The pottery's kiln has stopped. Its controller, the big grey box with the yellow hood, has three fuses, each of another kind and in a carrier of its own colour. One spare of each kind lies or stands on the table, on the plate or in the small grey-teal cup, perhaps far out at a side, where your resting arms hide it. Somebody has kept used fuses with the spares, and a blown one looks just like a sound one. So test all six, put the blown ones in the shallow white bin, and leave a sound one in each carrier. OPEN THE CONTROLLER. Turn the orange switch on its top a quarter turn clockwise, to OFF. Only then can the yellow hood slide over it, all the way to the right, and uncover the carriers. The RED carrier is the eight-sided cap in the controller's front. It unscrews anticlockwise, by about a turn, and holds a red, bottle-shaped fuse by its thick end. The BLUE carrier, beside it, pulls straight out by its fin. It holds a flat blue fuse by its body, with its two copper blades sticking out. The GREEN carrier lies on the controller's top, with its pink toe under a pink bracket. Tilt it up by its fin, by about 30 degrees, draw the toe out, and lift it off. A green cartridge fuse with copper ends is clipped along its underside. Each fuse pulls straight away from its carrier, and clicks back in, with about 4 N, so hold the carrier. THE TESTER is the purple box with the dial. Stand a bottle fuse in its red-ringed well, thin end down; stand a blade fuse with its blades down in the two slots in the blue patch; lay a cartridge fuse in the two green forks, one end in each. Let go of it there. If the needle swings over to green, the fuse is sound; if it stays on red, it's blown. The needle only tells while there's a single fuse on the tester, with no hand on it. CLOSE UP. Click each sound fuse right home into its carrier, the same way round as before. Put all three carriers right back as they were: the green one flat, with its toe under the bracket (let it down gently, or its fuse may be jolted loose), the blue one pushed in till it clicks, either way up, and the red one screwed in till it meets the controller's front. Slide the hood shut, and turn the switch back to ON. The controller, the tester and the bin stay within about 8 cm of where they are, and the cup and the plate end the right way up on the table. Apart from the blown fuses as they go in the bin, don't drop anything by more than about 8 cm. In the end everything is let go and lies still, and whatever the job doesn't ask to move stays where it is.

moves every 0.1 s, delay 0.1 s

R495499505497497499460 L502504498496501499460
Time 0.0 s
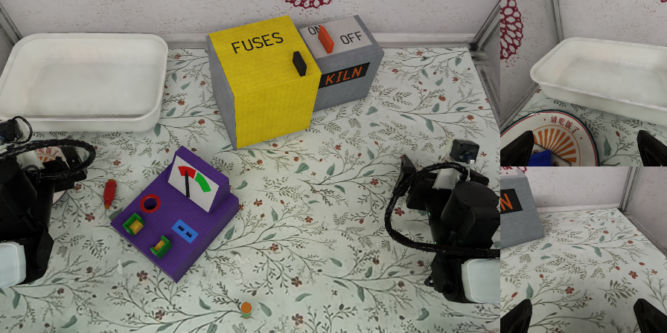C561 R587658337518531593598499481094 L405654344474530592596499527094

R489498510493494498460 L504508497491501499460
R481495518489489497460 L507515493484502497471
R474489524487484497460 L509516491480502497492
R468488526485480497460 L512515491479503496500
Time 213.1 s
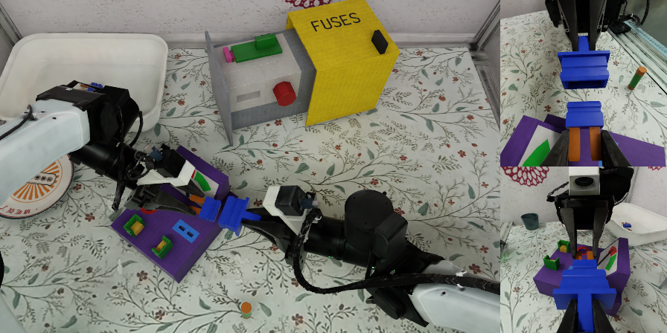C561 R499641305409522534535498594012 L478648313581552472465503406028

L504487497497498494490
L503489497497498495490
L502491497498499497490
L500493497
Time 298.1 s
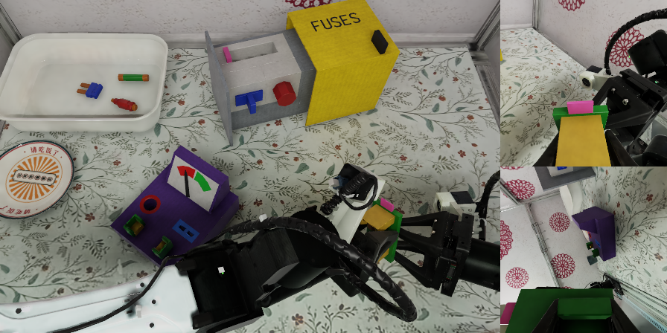C561 R549634293413527541512592464040 L543625293584534543553464424035

R507502508504503495490 L477510485498500508500
R507503507503503495490 L480515486497501509500
R506503506502503496490 L484521488496501510500
R505502505502502496490 L485524488496501510500
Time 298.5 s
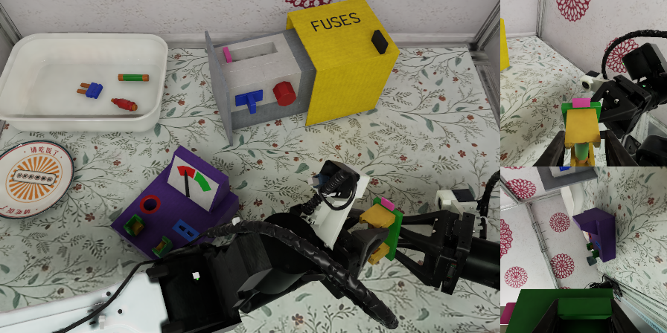C561 R549634294413528542513593466040 L538620292584530545554463424035

R503501503501501497490 L485525487496501511500
R502501502 L484524486496502511500
R501498501 L484524486495502511500
R500496500 L485528486495502512500
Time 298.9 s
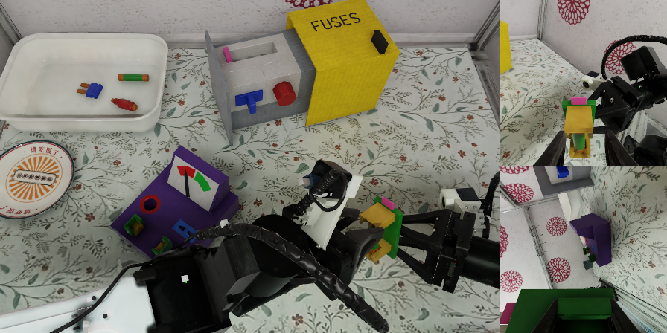C561 R551635295415531544516593467040 L536618291584528545553463424036

R499496500 L488532487495502513500
R498496499 L490534488495502513500
R498497498 L491534489495502513500
R498498499 L491534489495501513500
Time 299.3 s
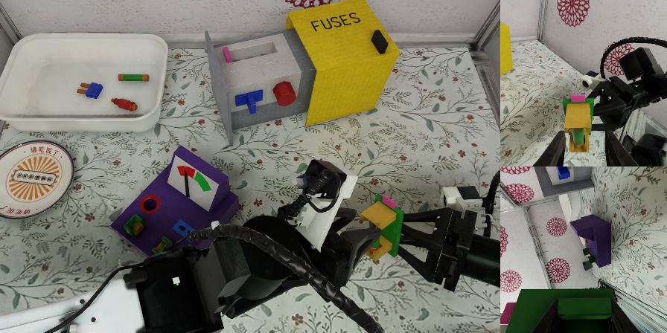C561 R551635295416531544517593468040 L535617291585528545553463424036

R498499499 L491533489495501513500
R499499499 L491533489495502512500
L492530491495501511500
R499499499 L493523495496501509500
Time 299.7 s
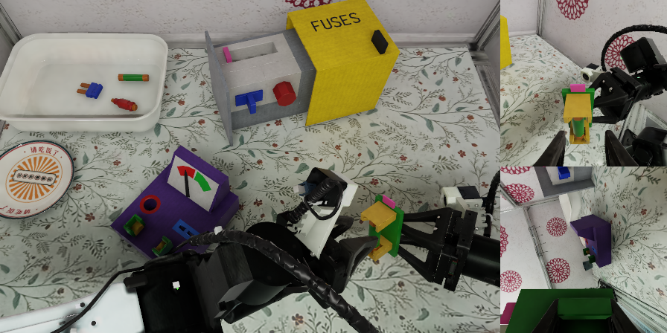C561 R551635295416531544517593467040 L534620289584532544554464424036

R498498499 L495515497497500507500
R499498499 L496509498498500505500
L498505499
hold
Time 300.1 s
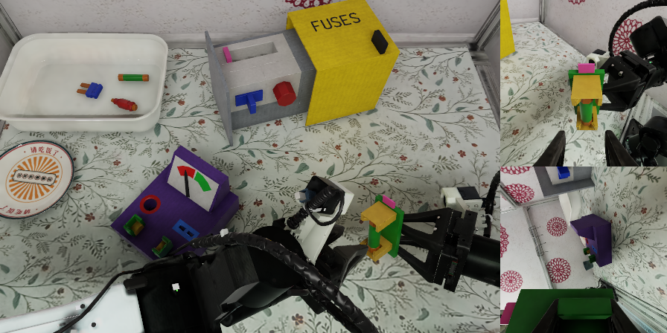C561 R551634295415530544516593467040 L532625288581539543556466425036

L501498500
L501497500
L501496500
L501496500
L501496500
L501496500
L501497501
L501497501
L501497501
R497499507503500496490 L489496507502497500514
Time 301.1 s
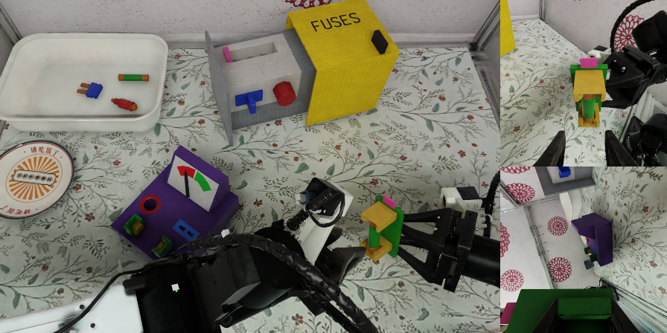C561 R551634295415530543516593467040 L532626288581540543557466425036

R495498513505500492490 L477494513503493502514
R494497521506501487490 L464494517505491504508
R497497527508504483490 L455502522506488507500
R499496531509506481490 L452512525506487511500
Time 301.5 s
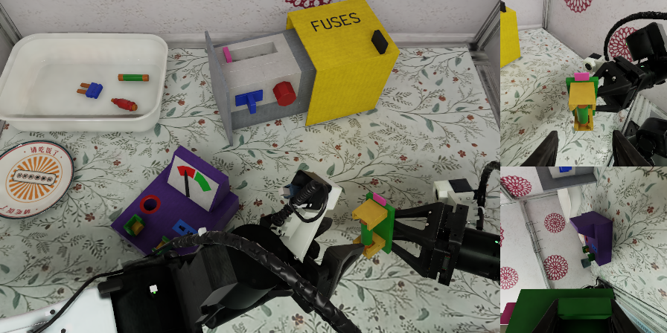C561 R548633297415533541522593470040 L527619289581536546557466426049

R500496534510506481490 L452516526506488513500
R500497536510507481490 L452516527506489513500
R500496537511507481490 L451515527507490513500
R500495537512506480490 L452514526507491513500
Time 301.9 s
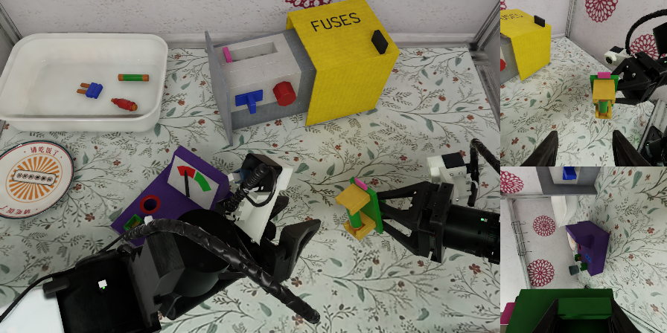C561 R545631304420543542536590478040 L514617296574536557567474430049

R500492537513506480490 L454513526507492512500
R500490537515505481490 L455513525507493512500
R500491537516504481490 L457515525506495511500
R499491538516504480490 L458514523506496511500
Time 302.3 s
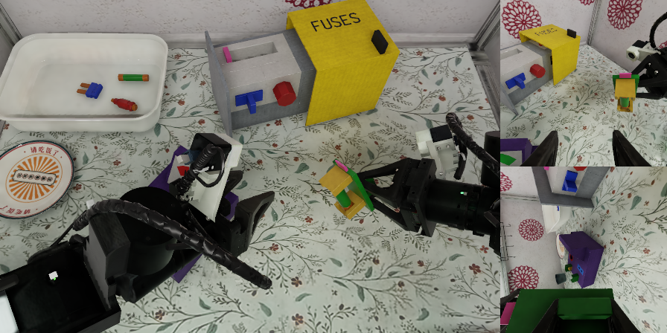C561 R542629312427552545550585484040 L499616305565534568575483436049

R499490538517503480490 L460514522506498510500
R498488539518503480490 L462514521506498509500
R499488540518503480490 L463514522507498507500
R498488539518503481490 L467512521507499506500
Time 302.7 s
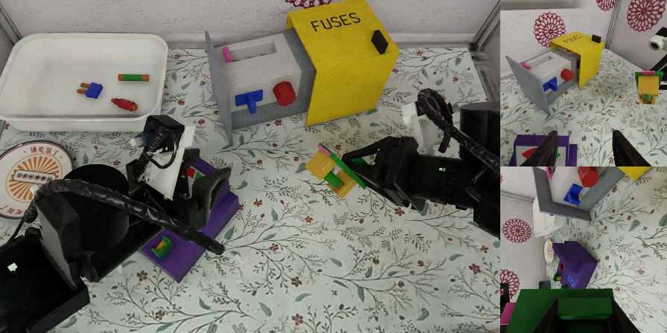C561 R539627320434558548564577494040 L485616314558532575580492441049

R497485544520503479490 L470509521507499504500
R495483548521503477490 L473505520508499502500
R493481553523503475490 L484504513506501502500
R493481554524503474490 L494505506504502502500
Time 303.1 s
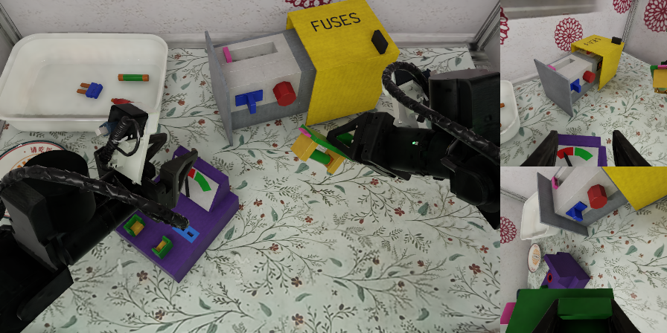C561 R534624330443563553576564505040 L474617321553529580584497445049

R500486541519504481490 L501504501502503502500
R500485542519504481490 L501506501
R498483545520504480490 L500508501
R497483539518504483490 L499508501
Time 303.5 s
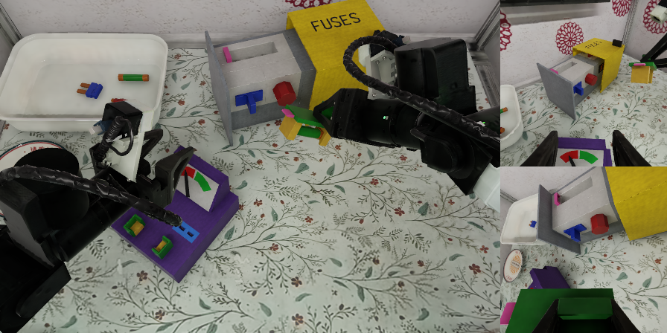C561 R531621341453565560587548515040 L473616321554527580583499444049

R496484540519504482490 L499508501
R497484543520504480490 L499507501
R498483539518504484490 L499504501
R496483542519504483490 L499503502
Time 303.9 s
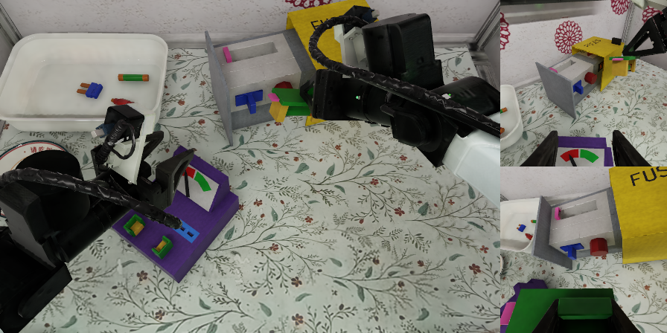C561 R526619350461565566592531523040 L473618321555527579582500443049

R495482544520504481490 L500502501
R496482540519504484490 L500502501
R494483542519504483490
R495483544520504481490
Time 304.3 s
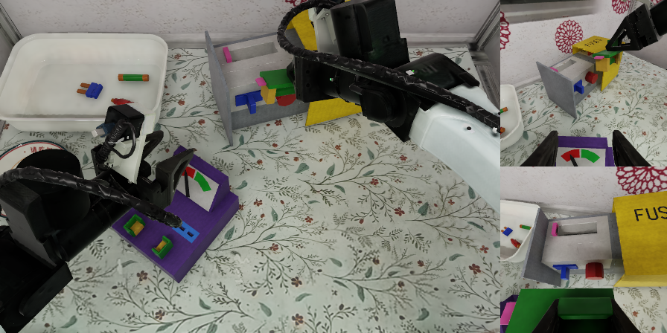C561 R522618360469563571595514529040 L473618322554527579582500443049

R496482540519505485490
R494484542519504483490
R494485544520504482490
R496482540519505485490
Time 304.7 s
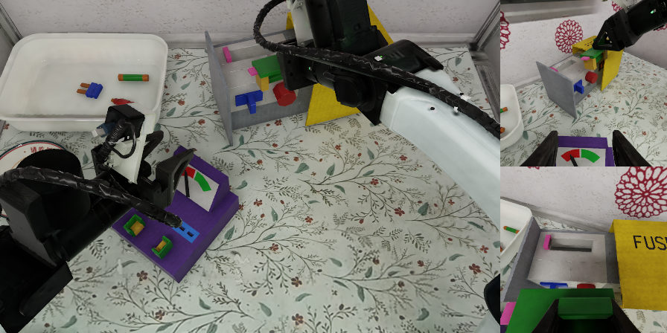C561 R518617370476559577594496533040 L473618322554527579582500443049

R495486541519505484490
R494487543519504482490
R495484540519505485490
R494487541519505485490
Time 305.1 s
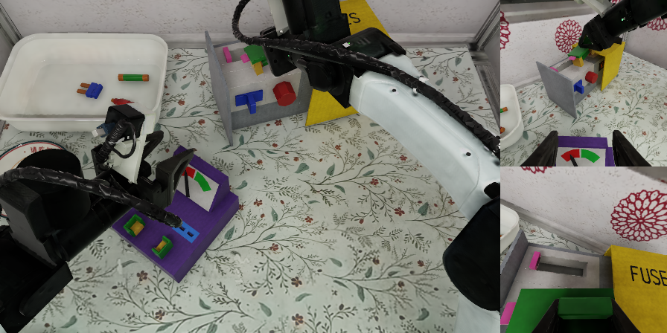C561 R514618381482554582591477535040 L473618322554527579582500443049

R495489538518505486490
R495485538518506488490
R497490532516506492490
R500493525514507495490
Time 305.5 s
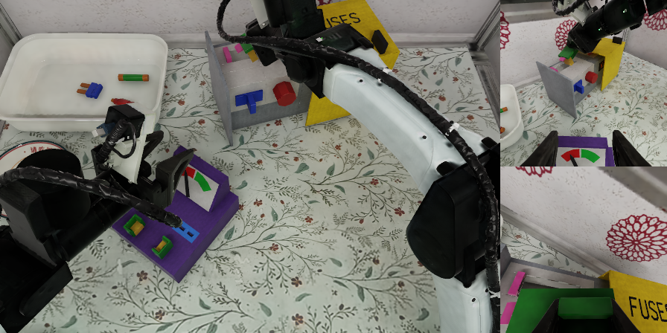C561 R510620390486548587586462535040 L473618322554527579582500443049

R501494521513507497490
R501492519512507499490
R503491515511507500490
R505490512510508501490
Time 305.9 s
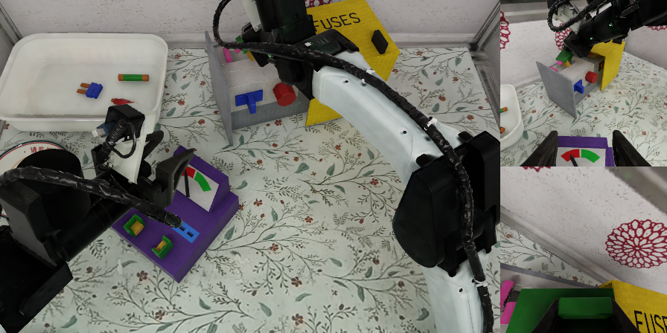C561 R509624394488546588584457534040 L473618322554527579582500443049

R507490510510508502490
R508494509508508502490
R508500508507508501490
R509501508506508501490
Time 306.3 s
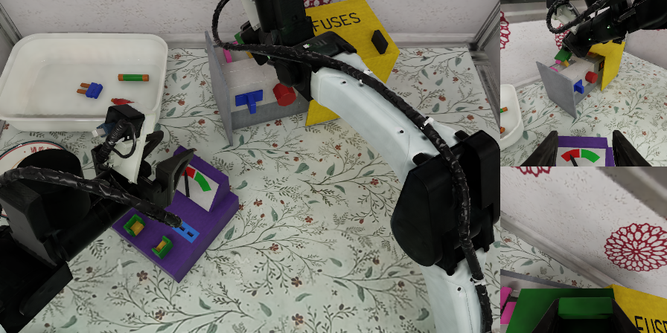C561 R509623395488543589584457533040 L473618322554527579582500443049

R509500508506508501490
R509497508506508501490
R509497507506508501490
R509497507506508501490
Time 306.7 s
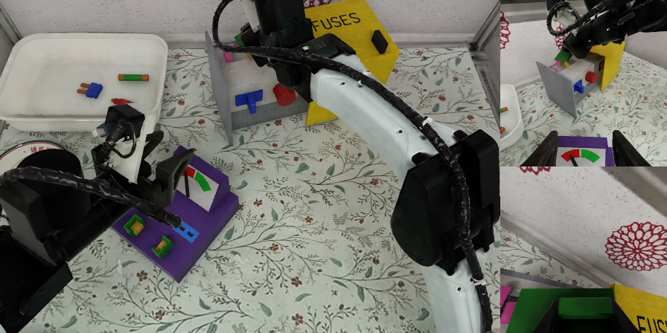C561 R509624396488543589584457532040 L473618322554527579582500443049

R508497507506507501490
R506496506505506501490
R504495504504504501490
R502497502502503501490
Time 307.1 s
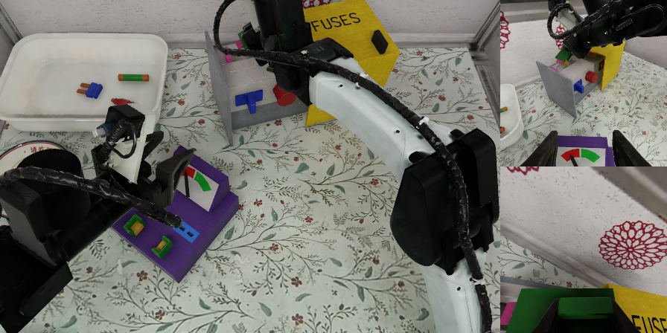C561 R510624397492540592586455526040 L473618322554528579582500443049

hold
hold
R499501499
R498502499
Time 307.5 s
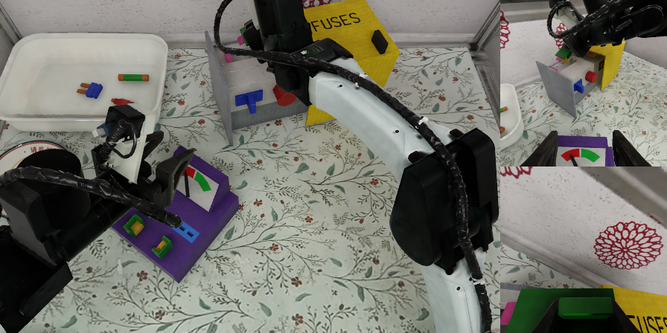C561 R511623397495538592587456523040 L473618322554528579582500443049

R498501499
R498501499
R498501499
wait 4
R498504498
R497508497498499499490
R497508497
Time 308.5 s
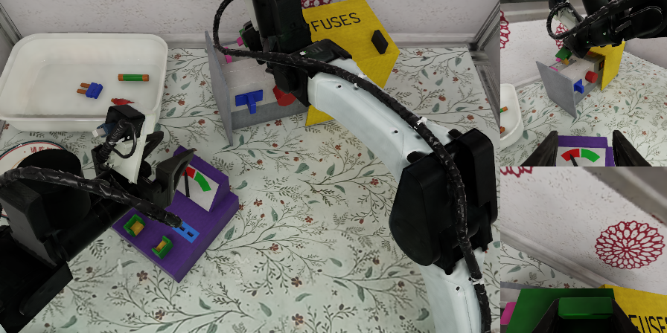C561 R511623397494538592586456524040 L473618322554528579582500443049

R498508498
R500508498
R501507499
R498510499
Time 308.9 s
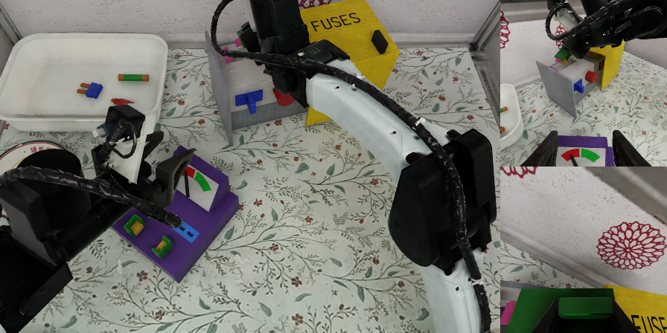C561 R510624397494538592586456524040 L473618322554528579582500443049

R497513498499500500490
R496515498
R495514498
R494512498501500500490
R494511498
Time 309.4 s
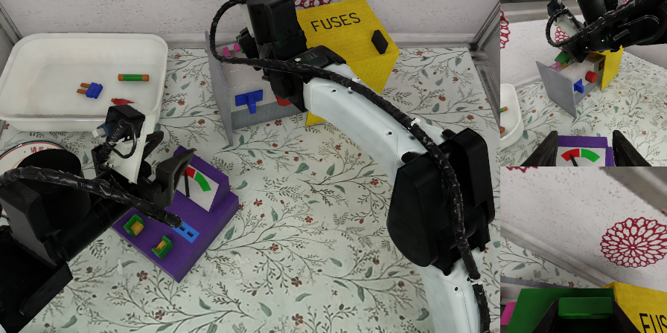C561 R509627396494539592586456525040 L473618322554528579582500443049

R495510499
R497507499
R498504500
R500502500
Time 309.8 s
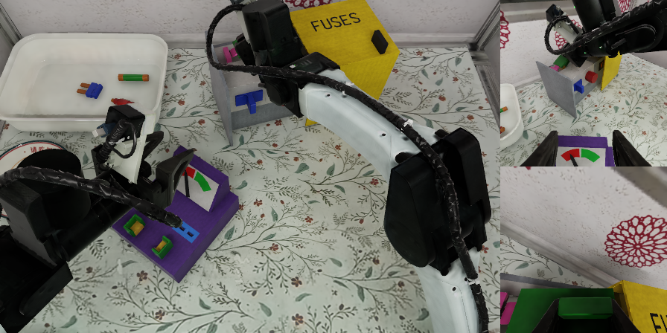C561 R507629396493539592586456525040 L473618322554528579582500443049

R500502500
hold
R500502500
hold
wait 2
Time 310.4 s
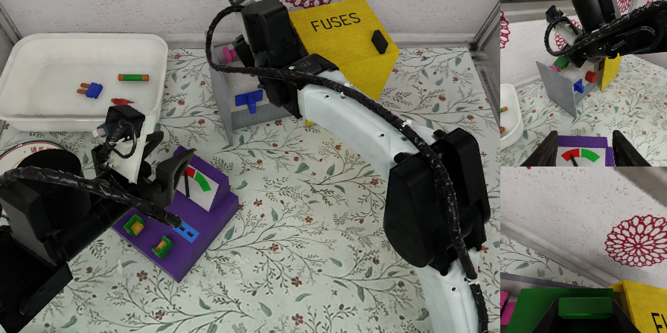C561 R507629396493538592586456525040 L473618322554528579582500443049

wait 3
R498499499
R495499498500499500490
R493499496
R490499495500497500490
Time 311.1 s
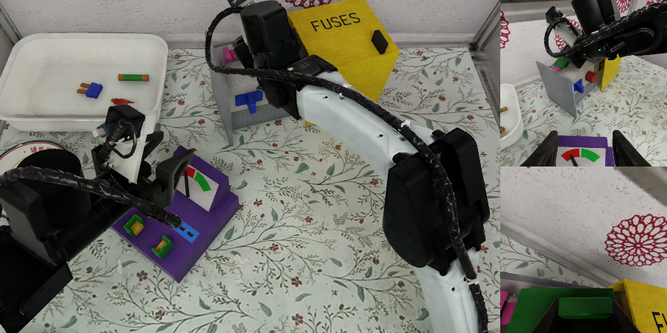C561 R507630396494538592586455524040 L473618322554528579582500443049

R488500494500497500490
R490500495500497500490
R492500496
R493500496499497500490
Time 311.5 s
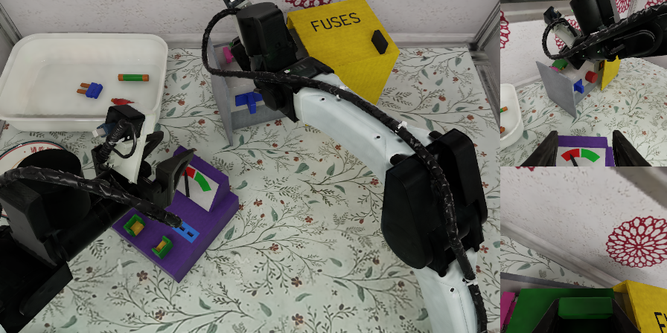C561 R506630395494537593586455524040 L473618322554528579582500443049

R493500496499497500490
R493500496499497500490
R494500496499497500490
R494500497499497500490
R495500497
R495500497
R495500497
R495500497
R495500497
R496500497
R496500497
R496500497
R496500497
R496500497
R496500498
R497500498
R497500498
R497500498
R497500498
R497500498
R497500498
R497500498
R497503499499499502490
R496506499498500503490
R498510501498501506490
R499514502497502509490
R500516502496501512490
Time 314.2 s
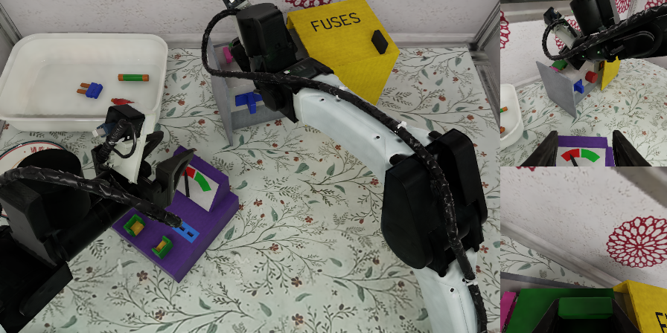C561 R506630395493537593587456524040 L473618322554528579582500443049

R500517503495501514490
R500519503495500516490
R500520503494499516490
R501521503494499517490
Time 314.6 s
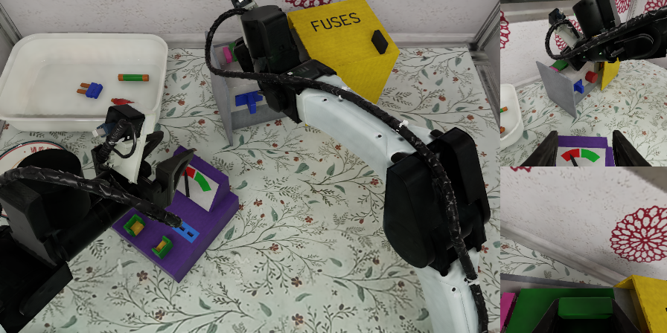C561 R507632395491539592591465524040 L473618322554528579582500443049

R501521503494499517490
R501521503494499517490
R502521503494499517490
R502520503494499516490
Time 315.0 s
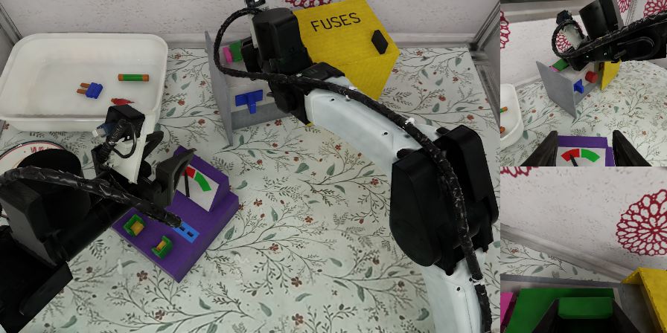C561 R508635396485540590594479525040 L473618322554528579582500443049

R503519503494500516490
R503517503494500513490
R503516503495500511490
R503514503496500508490
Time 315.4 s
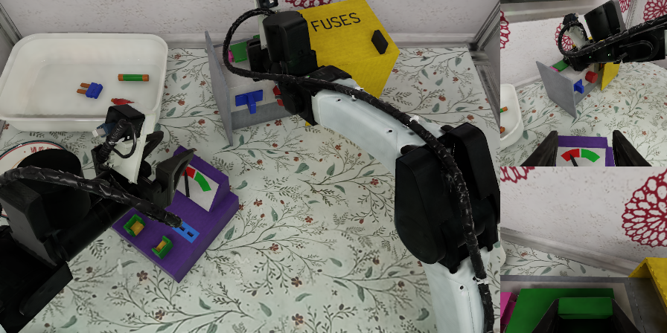C561 R509637396479541589596493526040 L473618322554528579582500443049

R502512503497500505490
R502510502498500503490
R502510503
R502510502
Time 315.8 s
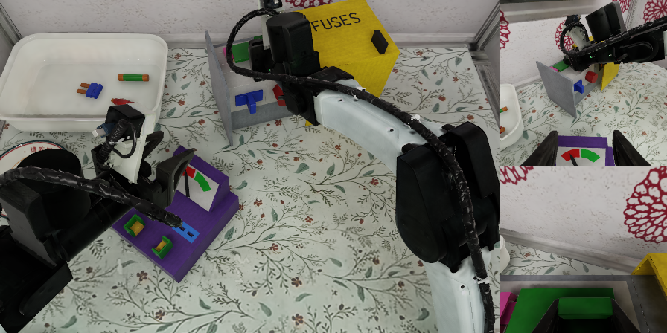C561 R509638396477542588596497526040 L473618322554528579582500443049

R502509502
R502509502
R502508502
R502508502
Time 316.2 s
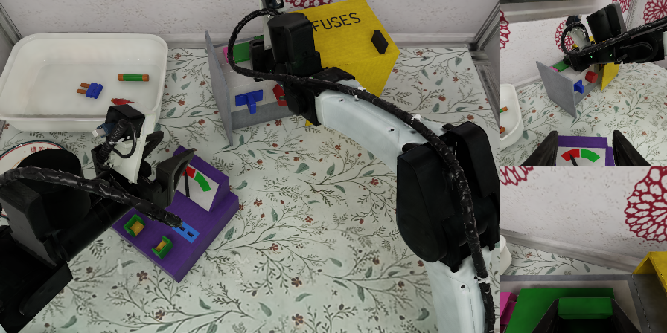C561 R509639396476542588596499527040 L473618322554528579582500443049

R502507502
R502507502
R501507502
R501507502
R501507502
R501506502
R501506501
R501506502
R501506501
R501506501
R501506501
R502506501499501500523
R501506501499501500523
R502506501499501500521
R509506501498504497500
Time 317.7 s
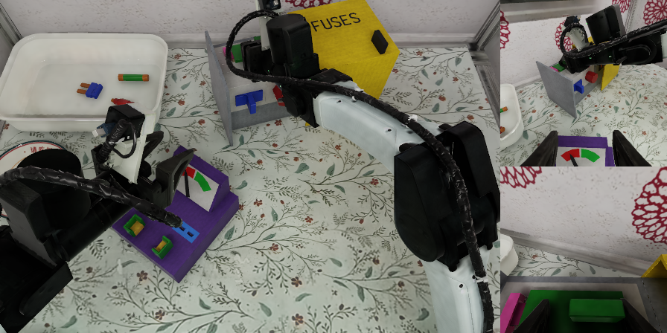C561 R506639396472540587595501530061 L473618322554528579582500443049

R512503494497504497500
R513499488497504497500
R517498477492503495500
R521496467488503492500
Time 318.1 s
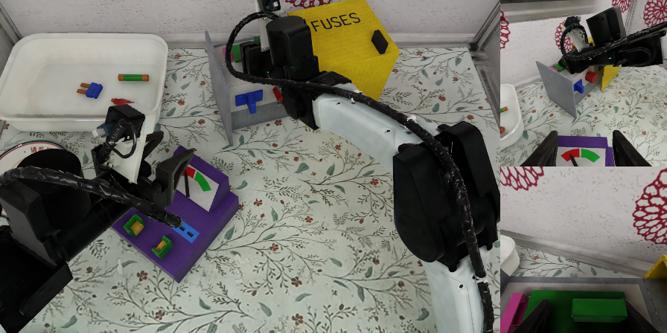C561 R506639396472539588595501530062 L473618322554528579582500443049

R524488464484504491500
R525480465482504491500
R530463469487504494500
R534441472493503497500
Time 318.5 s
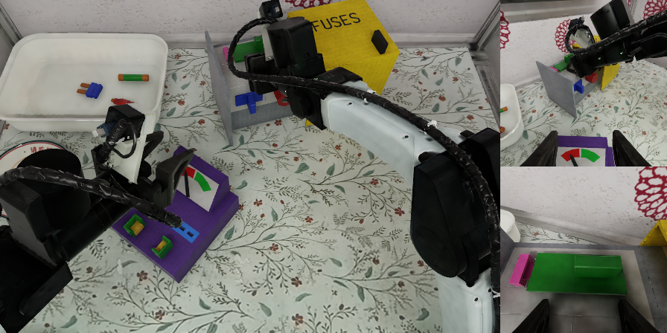C561 R509641386475555580595499531062 L473618322554528579582500443049

R542435475499503499474
R535436486505504501474
R541437490509504502487
R542445490509503501500
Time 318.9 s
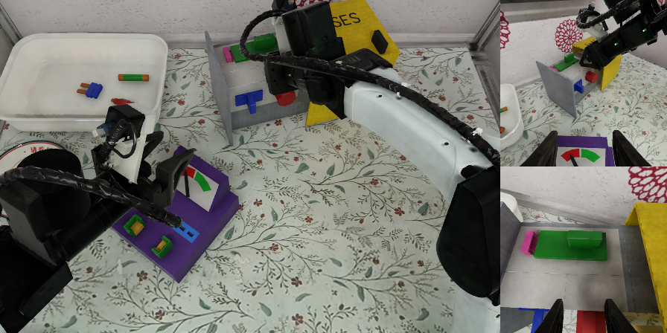C561 R516634378475564573595501531037 L473618322554528579582500443049

R549452490508503500500
R554450493510503500500
R556449495511502501500
R557452498512502500500
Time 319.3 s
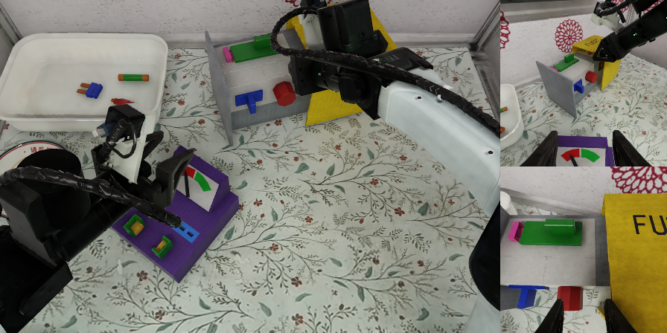C561 R526631374474565571595503531036 L473618322554528579582500443049

R564458503512503498500
R560460504511502498500
R539459502512500499500
R534458505513500499500
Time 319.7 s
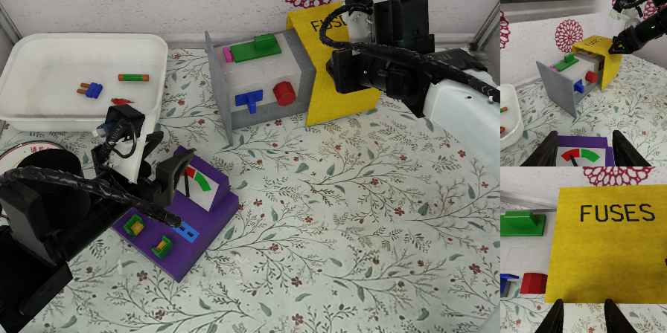C561 R544631374476566571596504528036 L473618322554528579582500443049

R534459506513500498500
R536460508513500498500
R538460510513501498500
R530461508513501498500
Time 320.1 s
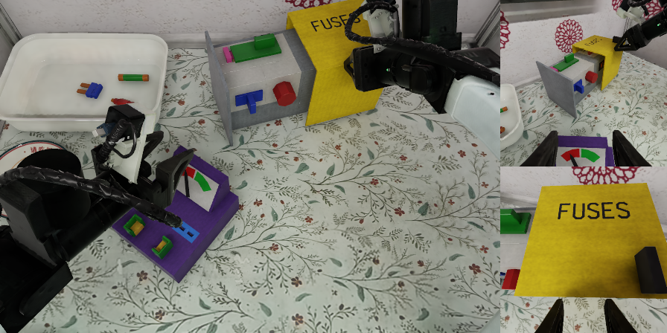C561 R552631375475566571596505529036 L473618322554528579582500443049

R523463509513501497500
R518464509513501497500
R519465511513502497500
R521466512512502497500
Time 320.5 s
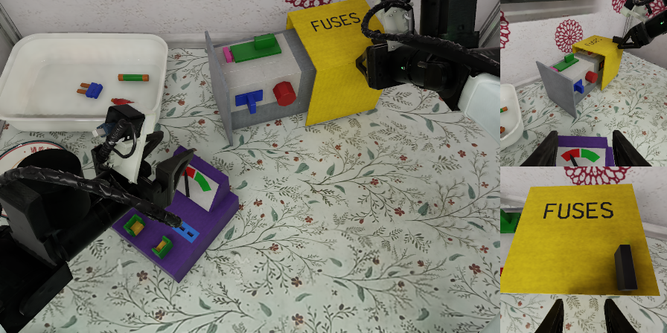C561 R556630376474565571595505530036 L473618322554528579582500443049

R521468513512502497500
R520469514512502497500
R520468514512502497500
R518465514513502497500
